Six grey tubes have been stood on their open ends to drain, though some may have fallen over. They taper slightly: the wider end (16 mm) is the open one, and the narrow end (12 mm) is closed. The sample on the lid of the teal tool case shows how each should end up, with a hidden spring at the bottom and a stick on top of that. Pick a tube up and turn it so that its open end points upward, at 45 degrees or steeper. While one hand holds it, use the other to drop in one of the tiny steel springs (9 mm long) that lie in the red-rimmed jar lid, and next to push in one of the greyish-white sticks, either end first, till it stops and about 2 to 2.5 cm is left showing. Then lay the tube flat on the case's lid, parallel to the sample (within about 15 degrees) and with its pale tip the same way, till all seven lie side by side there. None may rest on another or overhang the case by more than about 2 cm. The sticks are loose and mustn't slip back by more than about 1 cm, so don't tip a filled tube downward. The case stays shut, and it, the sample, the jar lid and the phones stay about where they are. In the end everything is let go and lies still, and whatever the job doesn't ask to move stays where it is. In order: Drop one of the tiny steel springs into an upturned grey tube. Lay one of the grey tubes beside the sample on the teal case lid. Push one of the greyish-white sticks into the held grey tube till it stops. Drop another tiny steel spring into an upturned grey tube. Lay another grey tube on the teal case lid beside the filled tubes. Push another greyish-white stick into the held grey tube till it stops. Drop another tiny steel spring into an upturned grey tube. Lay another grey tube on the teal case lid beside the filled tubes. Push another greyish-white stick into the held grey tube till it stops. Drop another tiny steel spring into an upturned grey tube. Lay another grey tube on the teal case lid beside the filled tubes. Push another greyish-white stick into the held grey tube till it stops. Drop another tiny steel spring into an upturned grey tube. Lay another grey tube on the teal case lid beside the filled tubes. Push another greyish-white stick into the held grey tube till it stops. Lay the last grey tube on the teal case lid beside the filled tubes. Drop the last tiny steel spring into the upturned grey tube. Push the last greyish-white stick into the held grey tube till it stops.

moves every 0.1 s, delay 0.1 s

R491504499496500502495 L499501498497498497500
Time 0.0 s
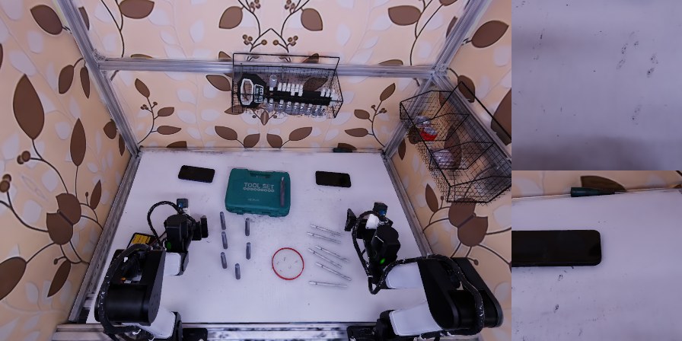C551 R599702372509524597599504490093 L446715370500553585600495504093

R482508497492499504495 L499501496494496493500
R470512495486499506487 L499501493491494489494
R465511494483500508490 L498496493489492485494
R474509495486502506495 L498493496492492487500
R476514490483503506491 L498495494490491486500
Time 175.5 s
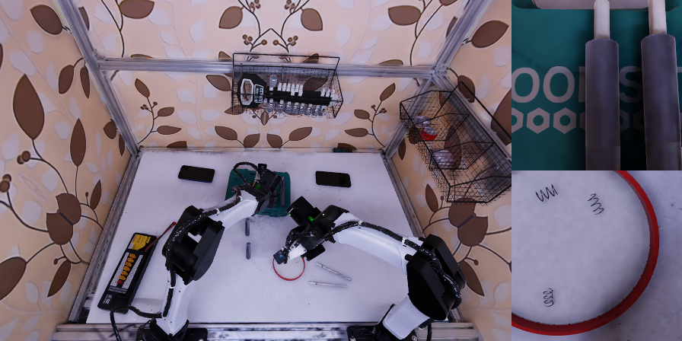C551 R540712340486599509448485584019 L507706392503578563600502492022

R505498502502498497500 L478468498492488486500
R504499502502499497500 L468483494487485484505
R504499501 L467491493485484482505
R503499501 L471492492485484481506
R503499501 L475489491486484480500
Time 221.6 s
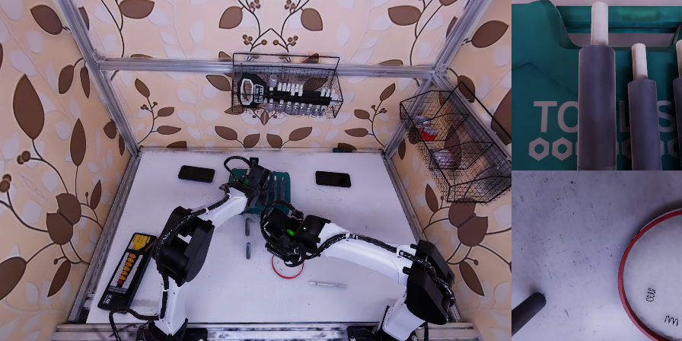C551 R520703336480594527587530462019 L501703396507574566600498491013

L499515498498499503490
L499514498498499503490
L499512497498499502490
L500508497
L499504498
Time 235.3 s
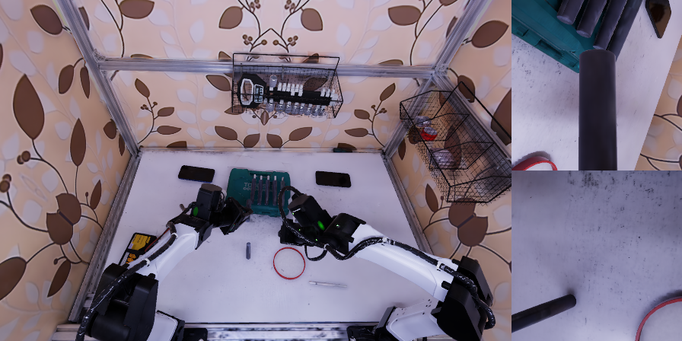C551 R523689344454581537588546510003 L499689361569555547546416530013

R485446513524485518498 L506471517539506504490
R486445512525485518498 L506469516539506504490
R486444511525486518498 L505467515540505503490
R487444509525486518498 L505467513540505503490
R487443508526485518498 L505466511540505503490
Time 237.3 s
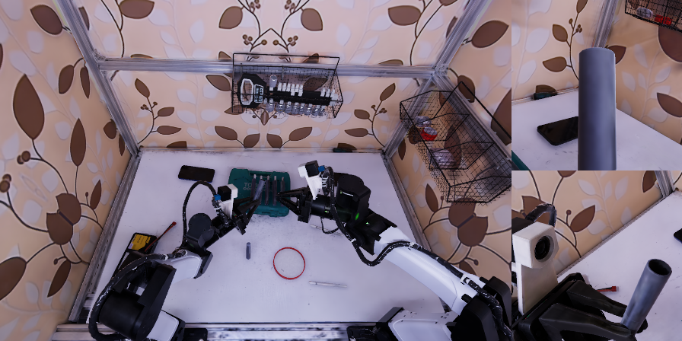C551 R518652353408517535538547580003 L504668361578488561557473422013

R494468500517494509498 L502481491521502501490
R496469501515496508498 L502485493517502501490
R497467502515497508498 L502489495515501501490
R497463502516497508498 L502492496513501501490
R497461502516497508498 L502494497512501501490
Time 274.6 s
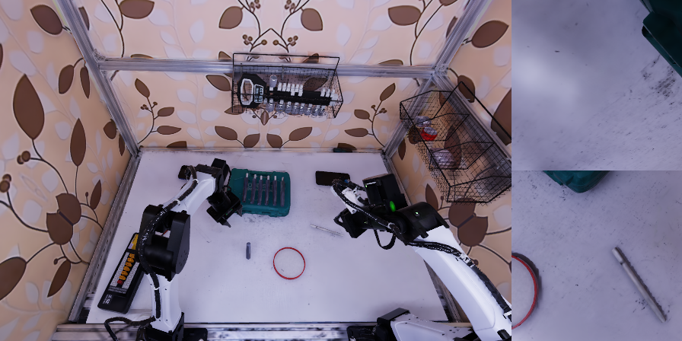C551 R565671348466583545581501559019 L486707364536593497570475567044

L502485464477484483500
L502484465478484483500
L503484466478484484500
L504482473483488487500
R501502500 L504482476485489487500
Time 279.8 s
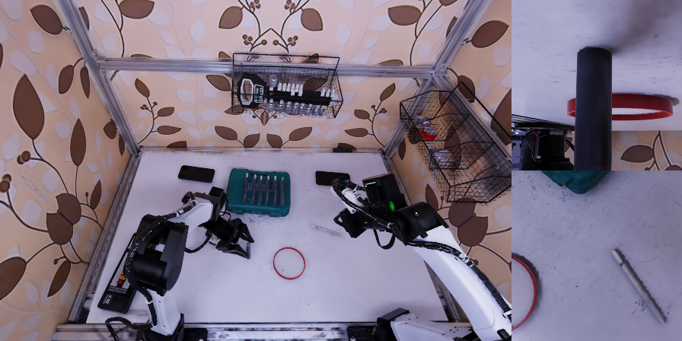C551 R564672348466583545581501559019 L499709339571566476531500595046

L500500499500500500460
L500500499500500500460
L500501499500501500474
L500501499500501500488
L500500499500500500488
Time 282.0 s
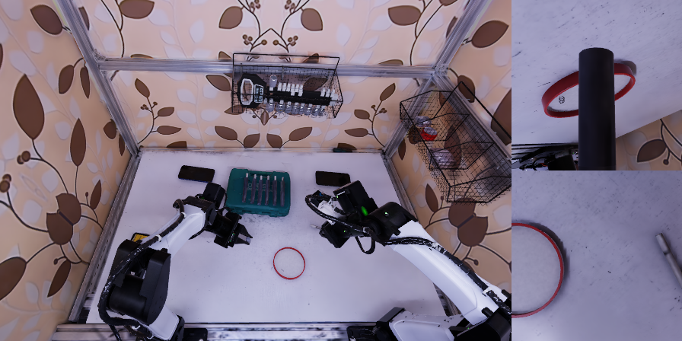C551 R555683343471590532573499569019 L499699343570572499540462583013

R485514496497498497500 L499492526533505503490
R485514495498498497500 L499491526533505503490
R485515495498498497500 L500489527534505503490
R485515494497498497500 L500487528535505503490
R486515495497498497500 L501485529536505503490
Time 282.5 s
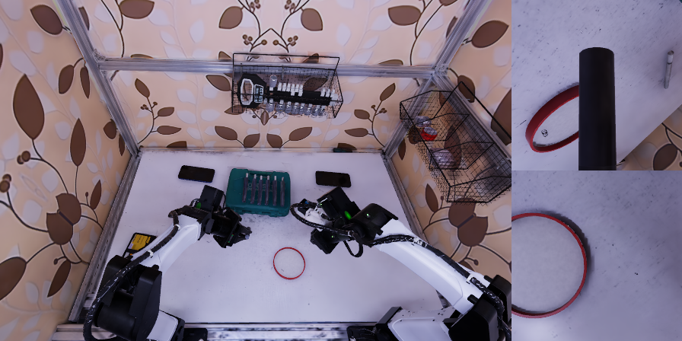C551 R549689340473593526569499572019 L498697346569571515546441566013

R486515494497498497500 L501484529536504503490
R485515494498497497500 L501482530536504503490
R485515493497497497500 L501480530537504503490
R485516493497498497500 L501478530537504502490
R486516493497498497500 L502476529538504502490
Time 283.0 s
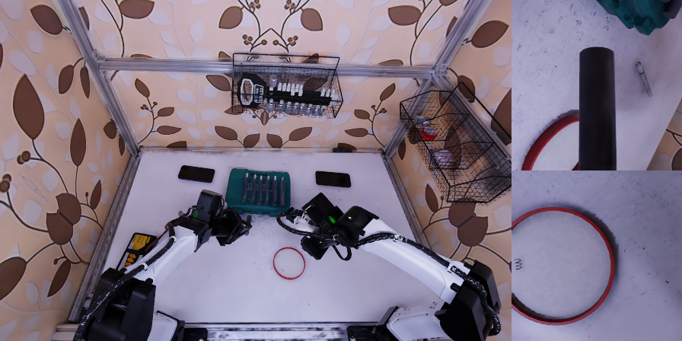C551 R543696337477595520564499577019 L498695352569564534552423537013

R486516493497498497500 L502474528538504502490
R487516493497498497500 L502471528539503502490
R487516492497498496500 L502469527539503502490
R486516492498498496500 L503467526539503502490
R486515491498498496500 L503466525540503502490
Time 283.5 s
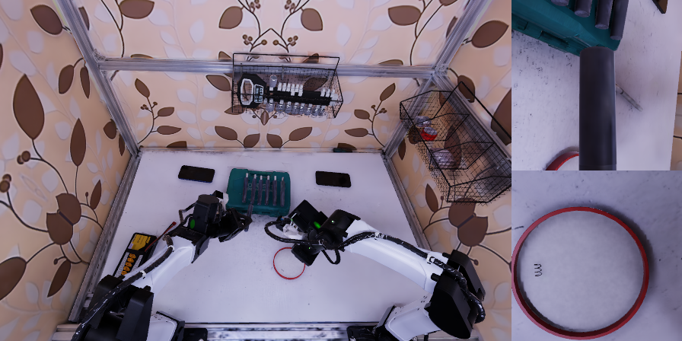C551 R538703333481597514560500580019 L498692356571552549556417506013

R486515492498498497500 L503464524540503501490
R486514493497498497500 L502463522540503501490
R486514493497498497500 L502461521540502501490
R486513493498498497500 L502460520541502501490
R485510494499498498500 L501461518540501501490
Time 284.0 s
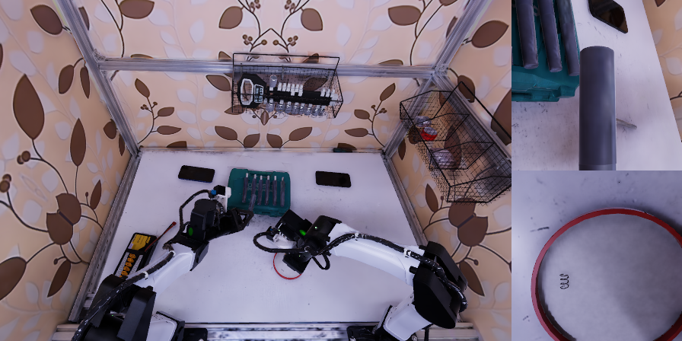C551 R534710329487599508556500583019 L499686360574535558557422474013

R488503497 L501461517540501501490
R492498501 L501463515539501501490
R494495503 L501463513539501501490
R495494504 L501463510539501501490
R495494503 L501462508540501501490
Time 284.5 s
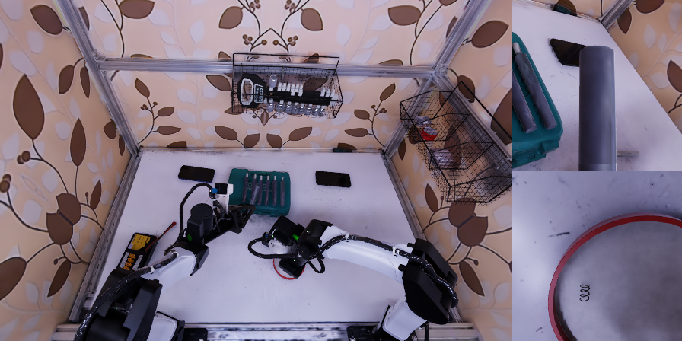C551 R532713327489599507554500584019 L501679362576515563557439445013

R495494503 L500461506540501501490
R496496502 L499461504539501501490
R498498501 L499461503539501500490
L497467502531500500490
L497471501528500499490
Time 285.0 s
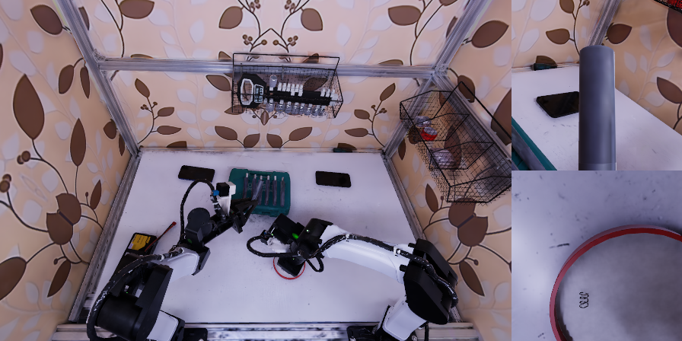C551 R531712328487599508555500584019 L502672363579495561555464425013

L496472500526499499490
L496475500526499499490
L496479501521499499490
L496479500521499499490
L496478500522498499490
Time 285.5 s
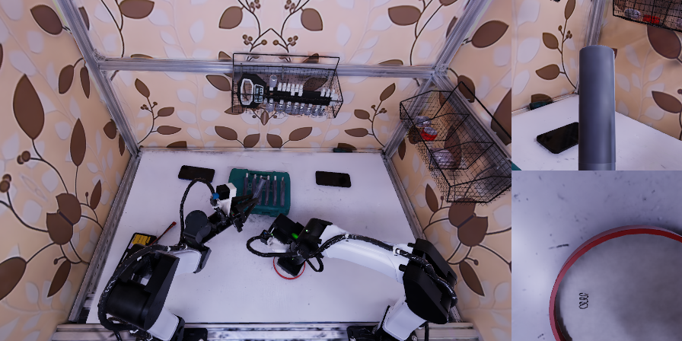C551 R531712328488599508555500584019 L503667362581484556553482417013

L496479500522498499490
L495481502518498499490
L495483503514497499490
L495484504511497498490
L495486505509497498490
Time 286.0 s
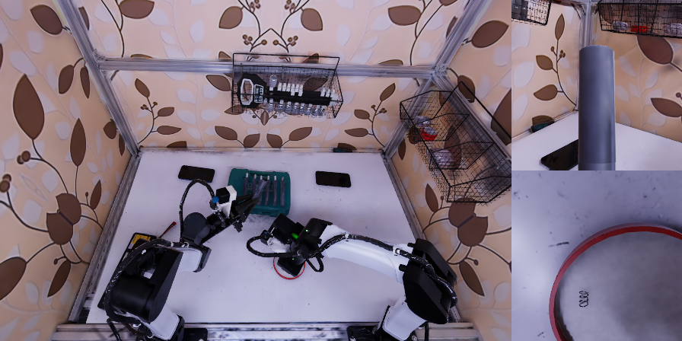C551 R531712328488599508555500584019 L503664361583478552552494415013

L495487505508497498490
L495488505508497498490
L496488505507497498490
L497490504505498498490
L498493502503498499490
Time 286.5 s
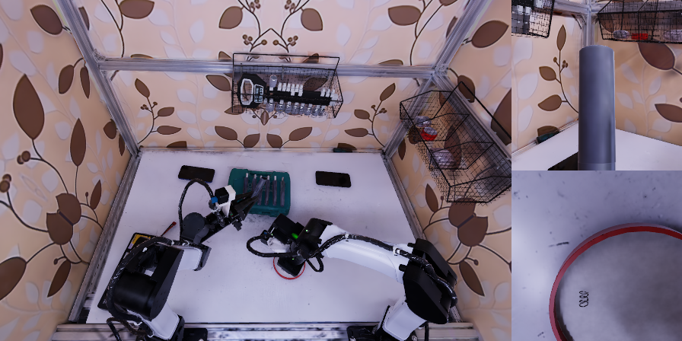C551 R531712328488599508555500584019 L502662362582474551552498415013

L499497502
L499501502
hold
hold
hold
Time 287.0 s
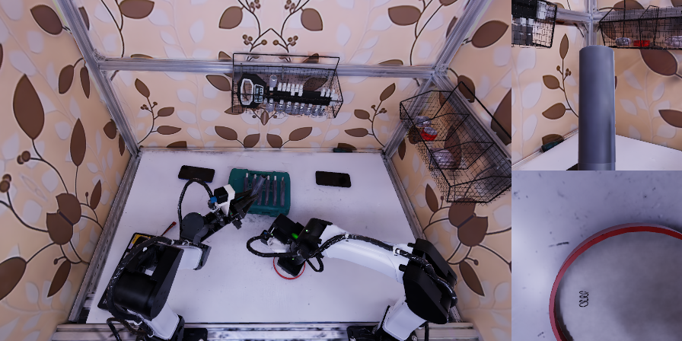C551 R531712328488599508555500584019 L502661362581473551553500415013

hold
hold
hold
hold
R496508501497500499500
R493514502495501498500
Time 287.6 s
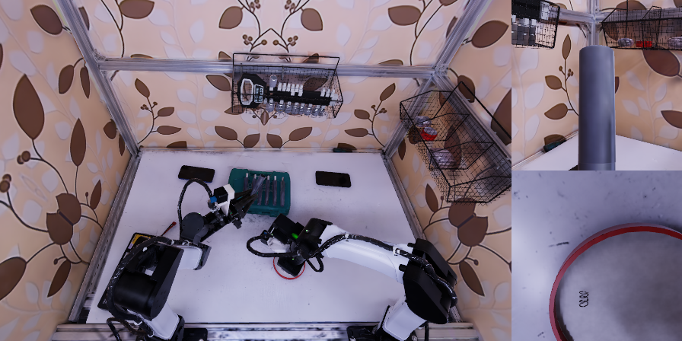C551 R531712328488599508555500584019 L502661362581472552554500416013

R492518502494501497500
R494516501494501497500
R495509500495501499500
R497507500496501500500
R500507498496502500500
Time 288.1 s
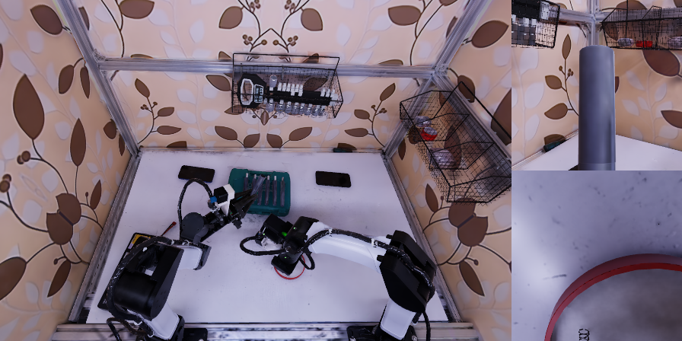C551 R528718330493600504555501584019 L502661362581473552554500416013

R501509498496502499500
R501510498496501498500
R501510498496501498500
R501507498497501499500
R502504498497501500500
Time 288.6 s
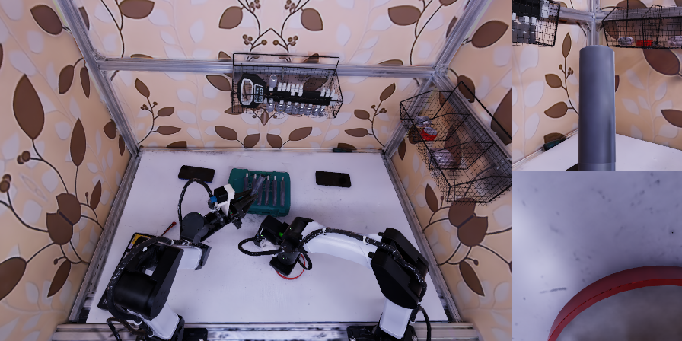C551 R528721329496600501555502583019 L502661362581473552554500416013

R501502498
R501502499
R501502498
R502502499
R501501498
R502501499
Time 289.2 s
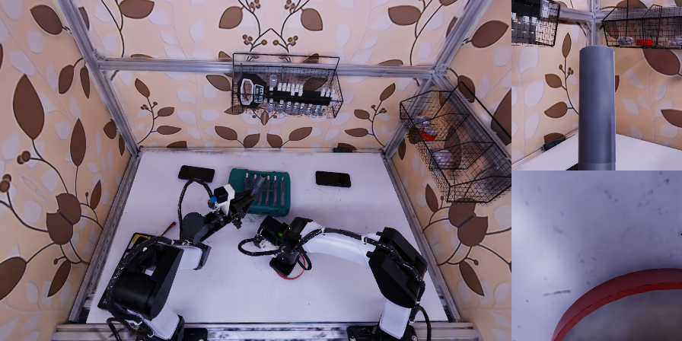C551 R528722329495600499555503583019 L502661362581473552554500416013

R502501499
R502501500
R502501500
R502501499
R502501499
R501501499
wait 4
R502503499500500499500
R502505498499500498500
R503508498499500497500
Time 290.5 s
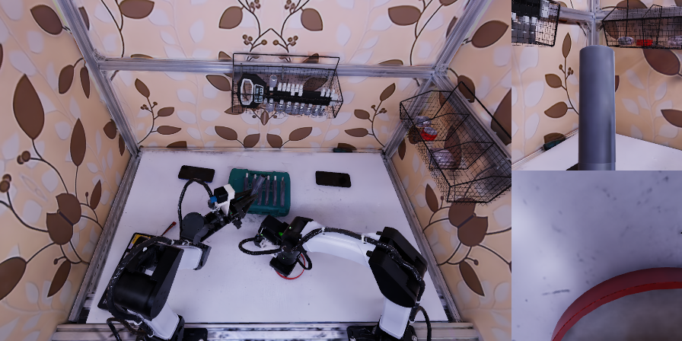C551 R528722329495600498556504583019 L502661362581473552554500416013

R503510497498500497500
R503509498498500497500
R502505499
R501502499
hold
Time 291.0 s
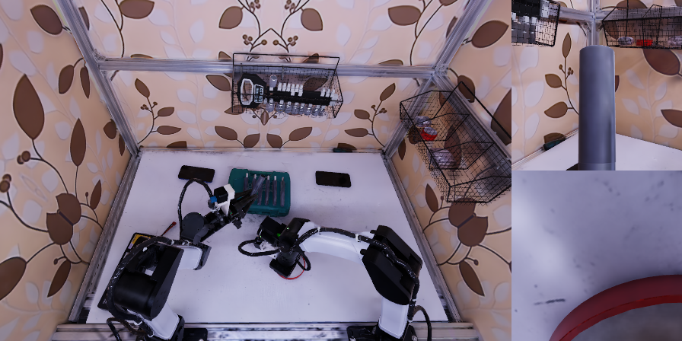C551 R529724328498600496556504583019 L502661362581473552554500416013

R501501499
R501501499
hold
R501501499
hold
hold
R502501500
R502501500
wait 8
R500500499
R500499500
R500499500500500500482
R500499500500500500482
R498499499500500501494
R498499500
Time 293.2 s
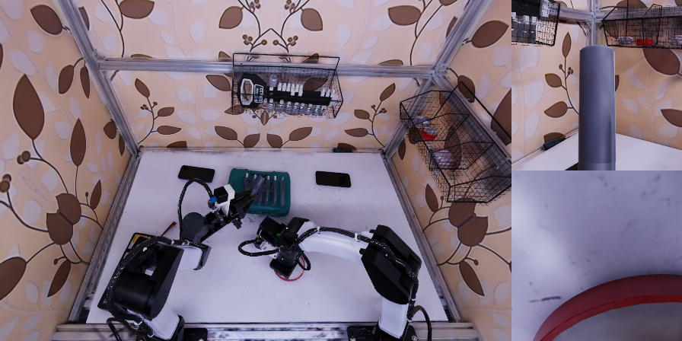C551 R529725328499600496556504583003 L502661362581473552554500416013

R498499500
R498499500
R498499500
R498499500
R498499500
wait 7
R499491500
R499482501
R495469505503501507498
R491457510505501513498
R485446517509502521498
R482441522511502526498
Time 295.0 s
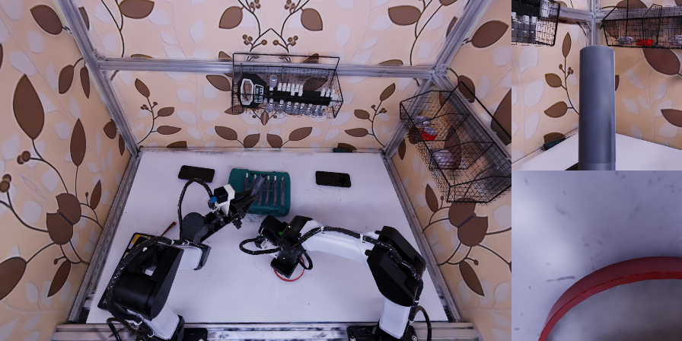C551 R529720328494600495557507582003 L502661362581473552554500416013

R481444522512502527498
R481448521512501527498
R482450520512500527498
R481449521512500528498
R481446522513500529498
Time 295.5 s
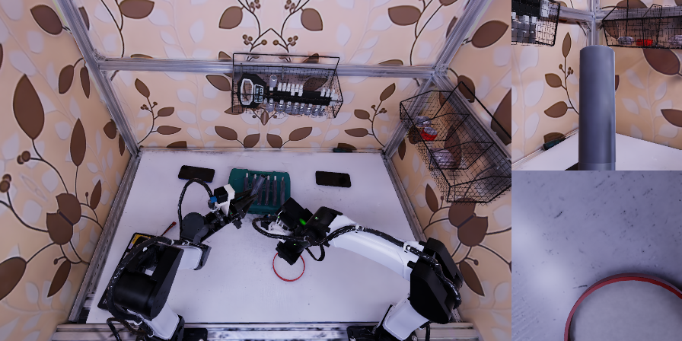C551 R524703334465594505558517580003 L502661362581473552554500416013

R480443522514500530498
R480441523515500531498
R480440523515500531498
R481437524515500531498
R482435523516500531498
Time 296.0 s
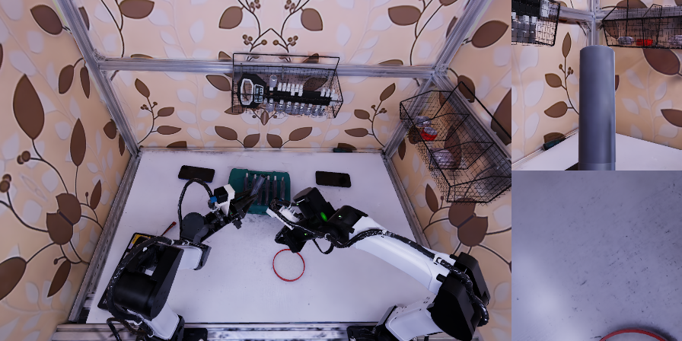C551 R521690339441579513553526581003 L502661362581473552554500416013

R484433523516500532498
R486431522516500532498
R488428522517500532498
R489426522517500532498
R491439515515500525498
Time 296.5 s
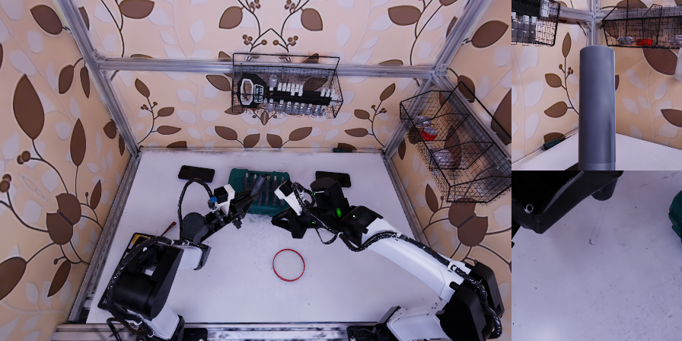C551 R516673347418552522544535582003 L502661362581473552554500416013

R493437514516500525498
R496434514516500526498
R498441513515501523498
R501439512515501522498
R501440509515500521498
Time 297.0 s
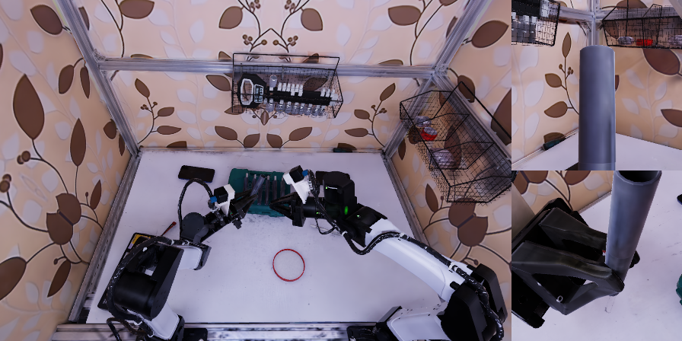C551 R514661352408530526536539585003 L502661362581473552554500416013

R502441509515500521498
R503447507514501518498
R500457508512501514498
R498466510510501511498
R497471512509501509498
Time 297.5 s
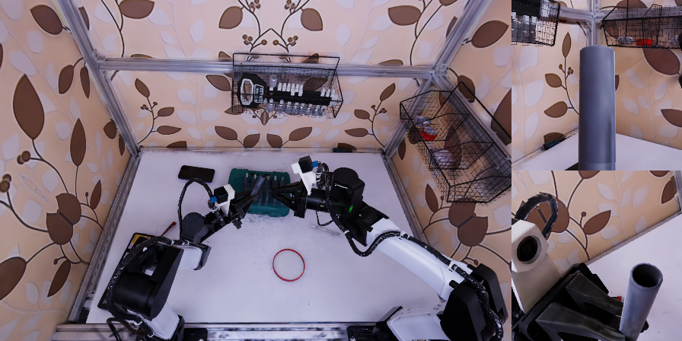C551 R514650355404512527529538588003 L502661362581473552554500416013

R497475514508502508498
R497472513509502508498
R498467513511502508498
R498465513511502508498
R499465512511502508498
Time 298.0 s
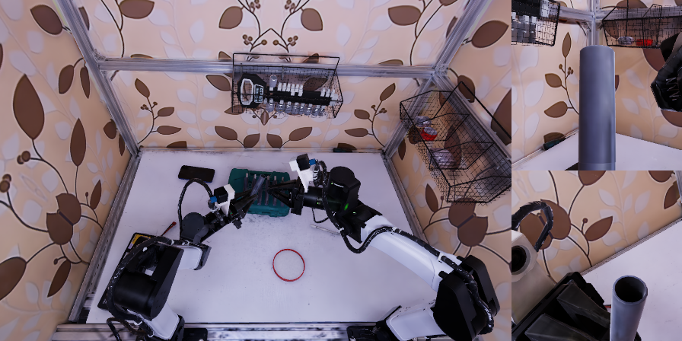C551 R512651358404510526528540587003 L502661362581473552554500416013

R500467509510502507498
R501469507510502506498
R501470505510503506498
R501471505510503506498
R501472506509503506498
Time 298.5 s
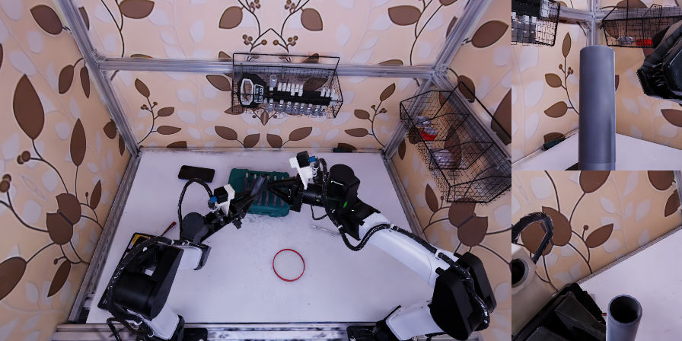C551 R511649359404508526527539588003 L502661362581473552554500416013

R501473506509503505498
R501475505508502504498
R501482503506502503498
R502491502503502502498
R502499502
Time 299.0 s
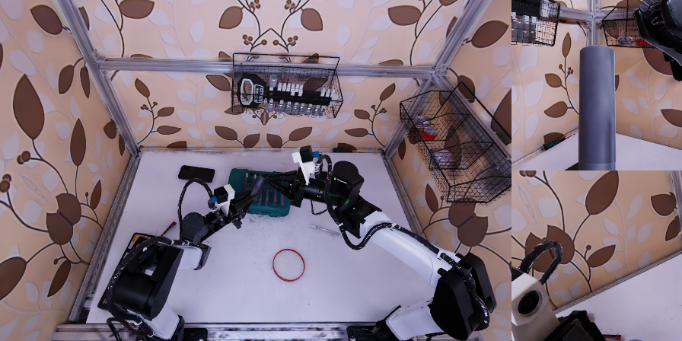C551 R511642360404501527526534590003 L502661362581473552554500416013

hold
R501502500
R501503500
R501503499
R500503499
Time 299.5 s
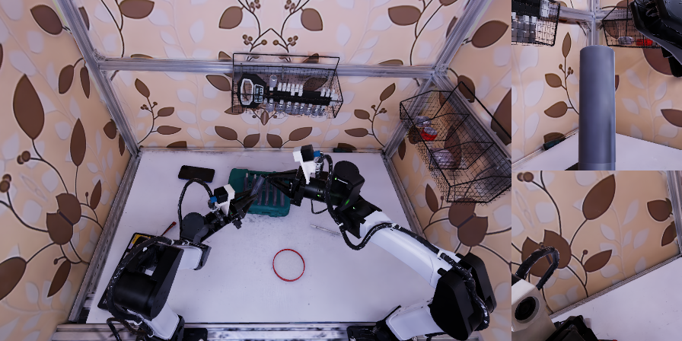C551 R511642361404500528527533590003 L502661362581473552554500416013

R500503499
R500503499
R500503499
R500503499
R500502499
R500502499
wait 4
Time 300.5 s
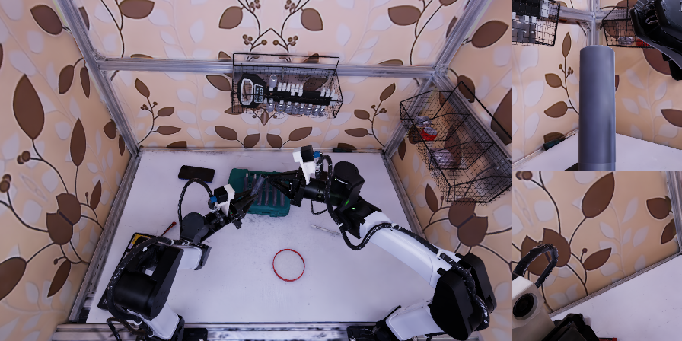C551 R511642361404501528527534590003 L502661362581473552554500416013

hold
R499495501
R497491504
R495491508
R492490512
R491494515
R492501514
R493505511
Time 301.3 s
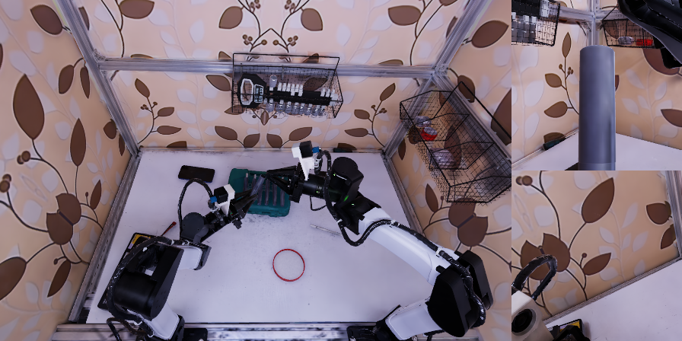C551 R510640362404500528527533590003 L502661362581473552554500416013

R494504509
R495504509
R494505509
R495503509
R495501507
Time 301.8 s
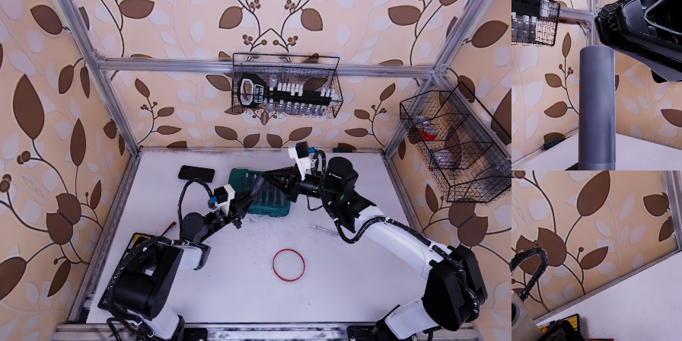C551 R509644365404502528527535590003 L502661362581473552554500416013

R496499506
R497498505
R497498505
R497499505
R497499505
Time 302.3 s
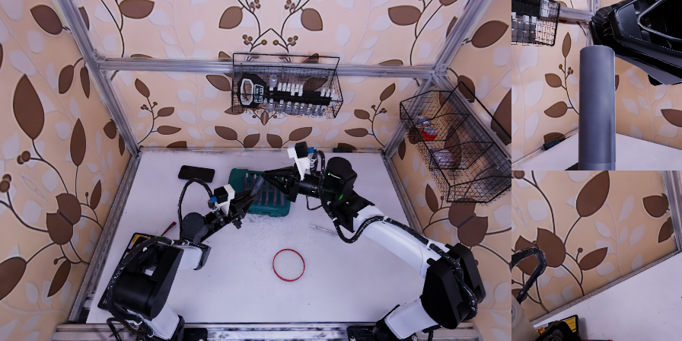C551 R509644365404502528527535590003 L502661362581473552554500416013

R498497503
R499495502
R500495500
R500496500
hold
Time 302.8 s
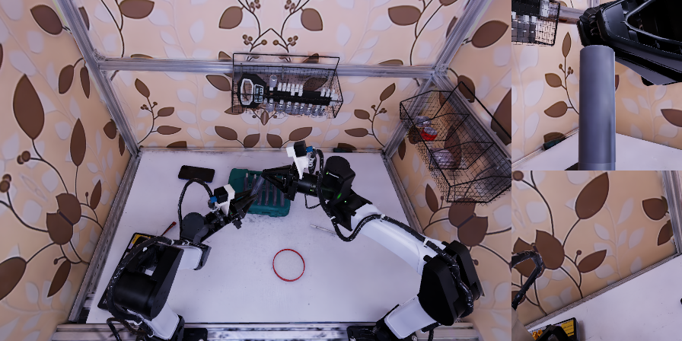C551 R508644366404501528527534590003 L502661362581473552554499416013

hold
hold
R500500500500500500514
R500500500500500500511
R500500500500500500508
hold
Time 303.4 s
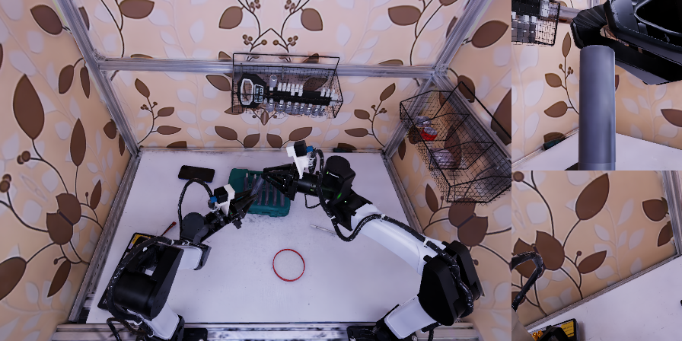C551 R508643366404501528527534590014 L502661362581473552554499416013

hold
hold
R506499498
R513497497
R521505496499500495500
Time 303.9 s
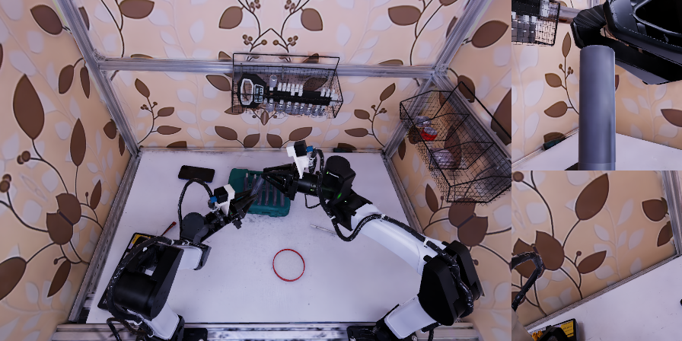C551 R508643367404501529527534590014 L502661362581473552554499416013

R526513493499499490500
R526527490498498484500
R523541488496497479500
R515540489496497481500
R516544488495497480504
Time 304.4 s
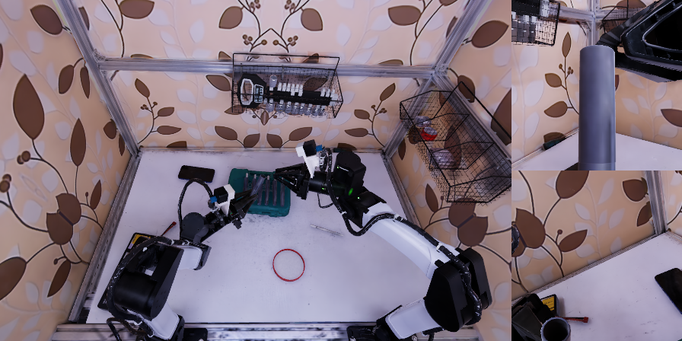C551 R517648368406512531533530589014 L502661362581473552554499416013

R519542488496496479500
R518532489497497482500
R521533490498497481500
R522537489497496479500
R520533491497497482500
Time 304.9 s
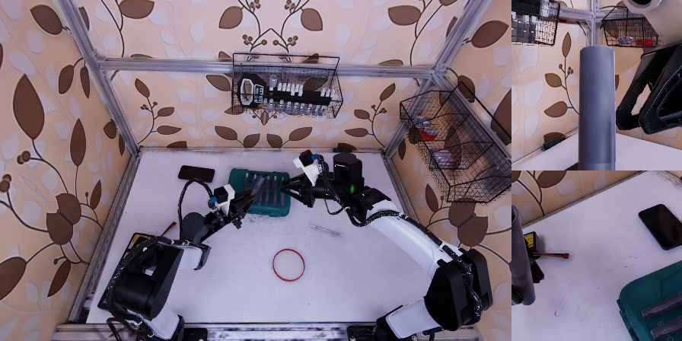C551 R523660367410532529537526589017 L502661362581473552554499416013

R523537491496497480500
R525543491495497478500
R521539492495497481500
R525542491494497479505
R528542490494496477505
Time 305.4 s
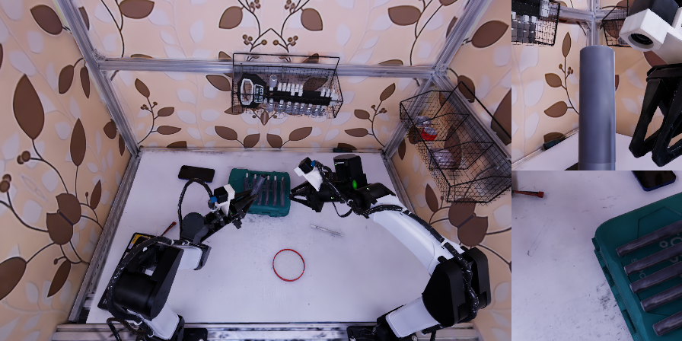C551 R531672367419553526541518589018 L502661362581473552554500416013

R524534491494497481500
R528537490494496480500
R531539489493495478500
R526533489493496482500
R529534489493495480500
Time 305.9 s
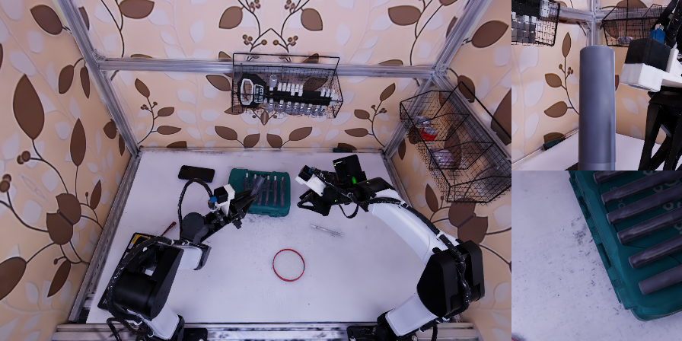C551 R541683368433570523542511590022 L502661362581473552554500416013

R532535487492495478500
R527528488493495482500
R531531488492495480500
R534532487491494479500
R528527488492495483500
